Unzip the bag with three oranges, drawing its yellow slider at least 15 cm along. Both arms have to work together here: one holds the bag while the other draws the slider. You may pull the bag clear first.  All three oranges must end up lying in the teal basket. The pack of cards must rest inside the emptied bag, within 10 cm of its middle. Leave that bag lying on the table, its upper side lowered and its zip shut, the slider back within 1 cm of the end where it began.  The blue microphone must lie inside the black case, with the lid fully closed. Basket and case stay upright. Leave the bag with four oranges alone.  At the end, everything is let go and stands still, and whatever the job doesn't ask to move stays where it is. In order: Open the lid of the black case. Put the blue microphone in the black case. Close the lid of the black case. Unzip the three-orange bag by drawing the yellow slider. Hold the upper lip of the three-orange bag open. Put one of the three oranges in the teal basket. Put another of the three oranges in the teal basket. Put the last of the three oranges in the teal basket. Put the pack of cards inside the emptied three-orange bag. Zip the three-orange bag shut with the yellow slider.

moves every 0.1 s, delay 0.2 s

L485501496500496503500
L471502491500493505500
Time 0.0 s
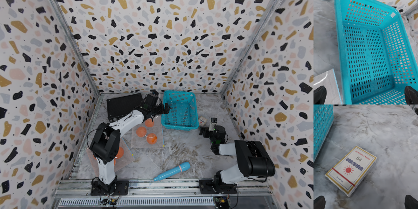C551 R599708369508547588600499491096 L519679387555560558583451473096

L461500487500491507500
L453489488502489507486
L449482491504487508486
L450485491504487509493
L450492489503488510488
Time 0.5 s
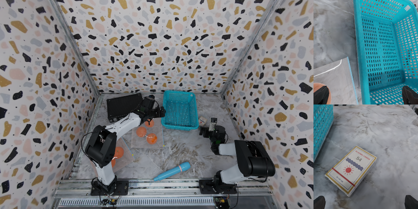C551 R599708369508547588600499491096 L507682382546565560588456481083

L448497487501488511488
L448498487501488511494
L448498487501489511489
L448499486501489511489
L450500486501490511493
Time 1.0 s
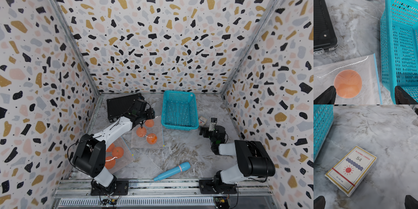C551 R599708369508547588600499491096 L490681378530569566593465494066

L450503486501490512488
L450504486501490512488
L451506486500491511494
L451508486500491511488
L451509487501491512488
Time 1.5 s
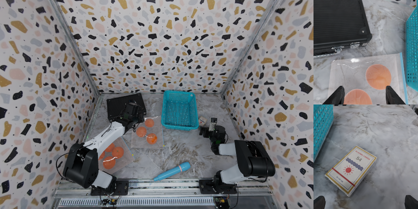C551 R599708369508547588600499491096 L473685373514572568597475506049

L454510487501491512493
L455512491501491513494
L457511496502491513494
L461510499503491512500
L469505500504493510500
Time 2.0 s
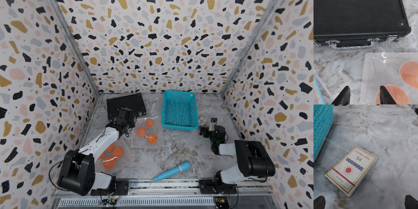C551 R599708369508547588600499491096 L456693368497575566598488518032

L477504506504494508500
L483503510504496507500
L485505512503496507500
L487508510501496506500
L488508508501497506500
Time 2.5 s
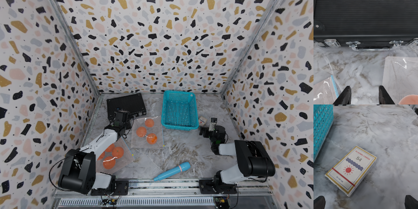C551 R599708369508547588600499491096 L449696369488573567597494523032

L488506507501497505500
L488504507502497505500
L488505506501497505500
L489506506501497505500
L490504504500497504500
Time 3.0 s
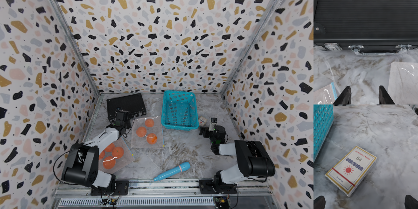C551 R599708369508547588600499491096 L448699372485572567597497525032

L491502502500498504500
L492499501501498503500
L492499501501498503500
L492499501501498503500
L492499500500498503500
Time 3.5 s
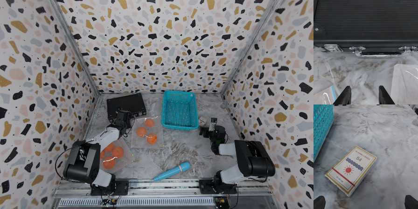C551 R599708369508547588600499491096 L447701373483572567597498526032

L493500500500499503500
L496501499
L498501499
hold
hold
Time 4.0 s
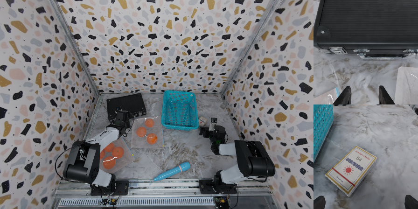C551 R599708369508547588600499491096 L445701373480571567596501527032

hold
L496507508
L492515516
L489521522
L491520525
L499506521503503498500
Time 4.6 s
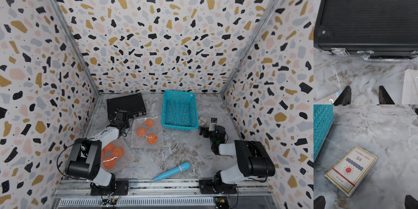C551 R599708369508547588600499491096 L441706375477573565596504529032

L502500523505504497500
L504497525506504497500
L503498523505503497500
L503500521504503497500
L504499519504502497500
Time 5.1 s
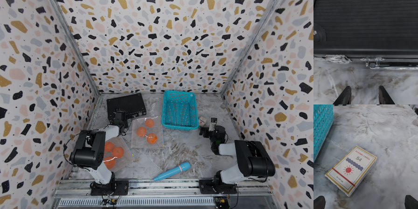C551 R599708369508547588600499491096 L438713379477573565596504529032

L504498520504502497500
L505496516503502497500
L505496515503502497500
L504497515503502497500
L504499515503502497500
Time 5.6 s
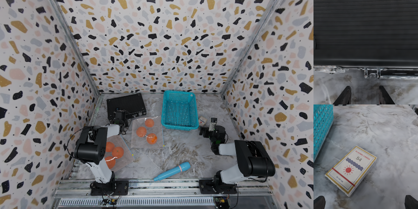C551 R599708369508547588600499491096 L438715382478573565596504529032

L504499514502502497500
L504498514503502497500
L505495514503503497500
L505495512503502497500
L505494511502502497500
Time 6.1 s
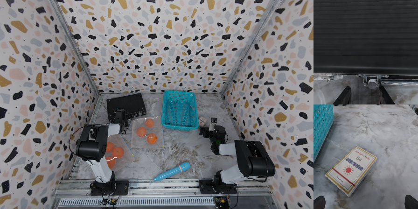C551 R599708369508547588600499491096 L437717384478572565596504529032

L506494510502502497500
L506494510502502497500
L505496508502502497500
L505497506501502498500
L503498503
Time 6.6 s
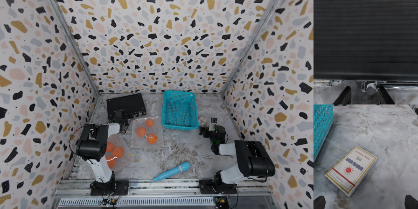C551 R599708369508547588600499491096 L438716386479572567596502528032

L502499502
hold
hold
hold
hold
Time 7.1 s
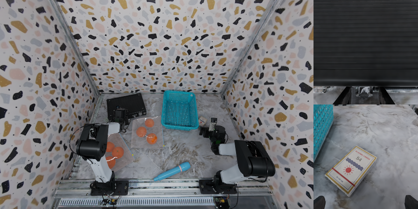C551 R599708369508547588600499491096 L439715387481571567596500527032

L499501499500500500495
L499501499500500500495
L499501499500500500491
L499501499500500500491
L499501499500500500491
L500501499500500500491
L500501499500500500492
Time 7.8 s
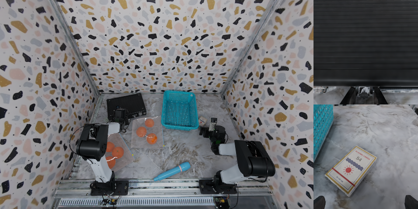C551 R599708369508547588600499491096 L439715387481571567596500527018

L500501499500500500494
L500501499500500500495
L501501499500500500495
L501501499500500500495
L501501499500500500495
